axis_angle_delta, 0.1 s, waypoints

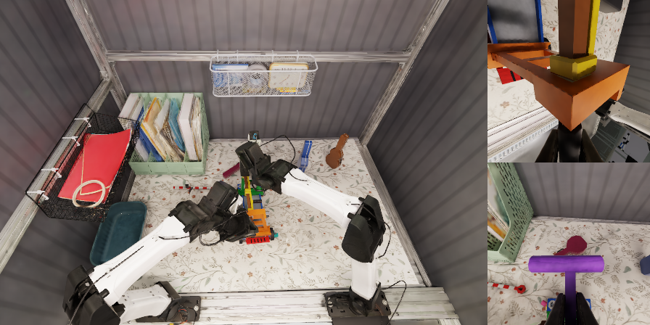R 436 24 237, 82 9 -56, 9 -100 -2, 9. L 176 35 206, 6 -69 -72, 8 -72 69, 17. Camera -107 67 894, 63 -1 -78, -2 -100 0

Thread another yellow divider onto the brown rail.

right position: -0.1 0.1 -0.2; rotation: -0.76 0.65 0.10 0.5; gripper: 0.0
left position: 2.2 0.0 -0.2; rotation: -0.06 -0.90 0.44 2.0; gripper: 0.0
